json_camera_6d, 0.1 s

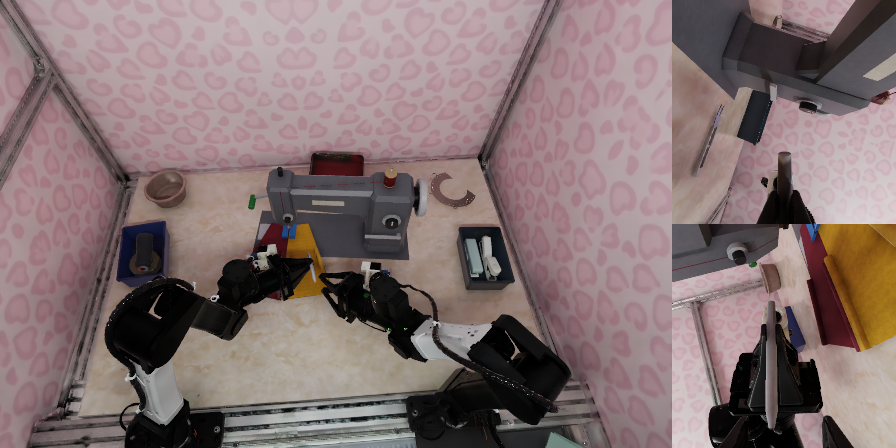R -23 140 937, -80 -31 52, 9 79 61, 43. L -68 96 983, 85 -37 37, -7 -78 -63, 7. Camera 998, 0 -56 -83
{"right": {"position": [-0.023, 0.140, 0.937], "rotation": [0.595, -0.532, 0.602, 0.092, 0.790, 0.607], "gripper": 0.043}, "left": {"position": [-0.068, 0.096, 0.983], "rotation": [-0.523, -0.509, 0.684, -0.068, -0.775, -0.628], "gripper": 0.007}}

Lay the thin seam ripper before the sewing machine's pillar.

{"right": {"position": [-0.038, 0.124, 0.942], "rotation": [0.596, -0.533, 0.601, 0.063, 0.777, 0.626], "gripper": 0.044}, "left": {"position": [-0.068, 0.096, 0.983], "rotation": [-0.523, -0.508, 0.685, -0.068, -0.775, -0.628], "gripper": 0.000}}
